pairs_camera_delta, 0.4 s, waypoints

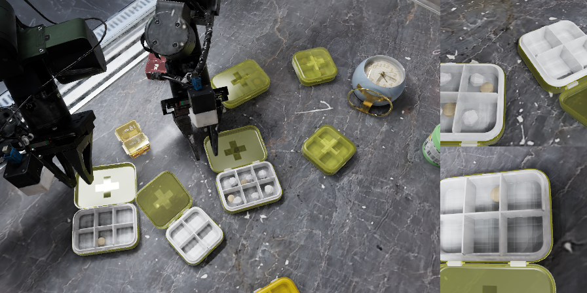R -213 46 562, 25 86 44, -97 21 13, 25. L -23 5 589, 22 97 9, -96 23 -15, 26. Camera 569, 0 -46 -89

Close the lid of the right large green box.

R: position x=-16 y=+17 z=+24 rotation rx=-2.8 ry=-9.6 rz=+4.9 grip=+1 | L: position x=+1 y=+6 z=+26 rotation rx=+3.7 ry=+0.6 rz=-0.3 grip=+1
